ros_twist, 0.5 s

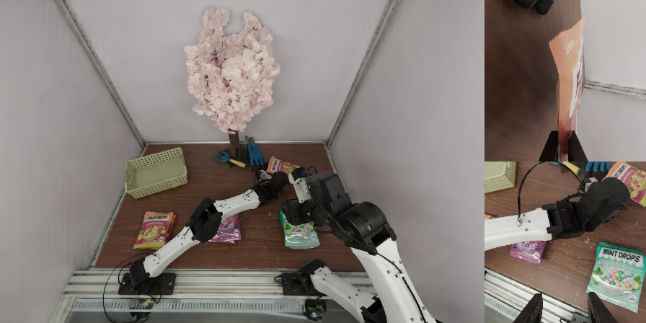R 162 -205 313, 53 35 -77, 30 -93 -22, 44. L 455 -253 68, 82 -39 -42, 37 -21 91, 10. Camera -125 -71 871, 65 2 -76, 1 -100 -2

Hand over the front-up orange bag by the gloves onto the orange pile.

right_twist: {linear: {x: 0.000, y: 0.000, z: 0.000}, angular: {x: 0.00, y: 0.00, z: 0.00}}
right_gripper: {position: 0.048}
left_twist: {linear: {x: -0.161, y: 0.110, z: 0.130}, angular: {x: 0.26, y: 0.30, z: -1.04}}
left_gripper: {position: 0.000}
